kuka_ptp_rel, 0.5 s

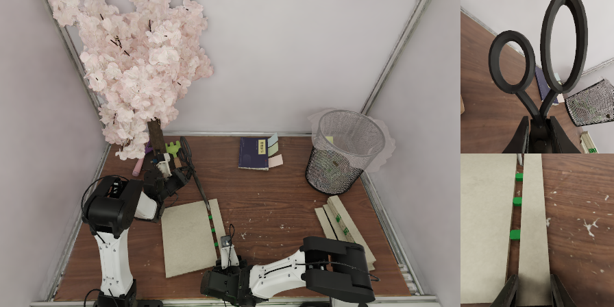R joints 82 106 47 -9 45 60, 160 18 16, 74 17 -65, 24 -97 1, 32. L joints -8 117 42 65 27 -51, 470 164 95, 81 -57 -15, -23 -54 81, 22. Camera -148 24 888, 66 -1 -75, 0 -100 2

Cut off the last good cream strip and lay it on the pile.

R: PTP_REL {A1 -7.02, A2 -1.82, A3 12.27, A4 -19.34, A5 -14.65, A6 -2.29}
R: GRIP(0.0)
L: PTP_REL {A1 -0.66, A2 -0.15, A3 -0.27, A4 -0.05, A5 5.19, A6 1.07}
L: GRIP(0.0)
